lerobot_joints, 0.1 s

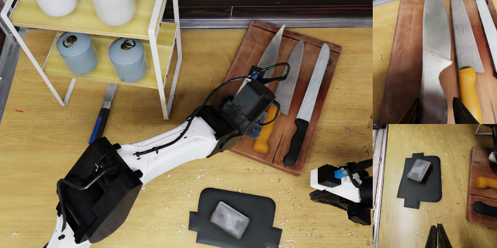R joints -16 75 48 -70 -45 -99, 198 -231 126, 10 71 -69, 99 -16 -2, 0. L joints -50 130 100 -18 -17 -20, 422 -109 76, 63 -29 -72, -40 -92 2, 38. Camera -3 -5 855, 44 5 -90, 3 -100 -4
{"right_j1.pos": -15.5, "right_j2.pos": 74.8, "right_j3.pos": 47.5, "right_j4.pos": -69.8, "right_j5.pos": -45.3, "right_j6.pos": -99.4, "right_grip.pos": 0, "left_j1.pos": -49.8, "left_j2.pos": 129.8, "left_j3.pos": 100.3, "left_j4.pos": -18.2, "left_j5.pos": -16.9, "left_j6.pos": -19.8, "left_grip.pos": 44}

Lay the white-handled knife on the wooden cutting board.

{"right_j1.pos": -15.5, "right_j2.pos": 74.8, "right_j3.pos": 47.5, "right_j4.pos": -69.8, "right_j5.pos": -45.3, "right_j6.pos": -99.4, "right_grip.pos": 0, "left_j1.pos": -49.5, "left_j2.pos": 131.8, "left_j3.pos": 98.4, "left_j4.pos": -15.6, "left_j5.pos": -16.7, "left_j6.pos": -19.6, "left_grip.pos": 0}
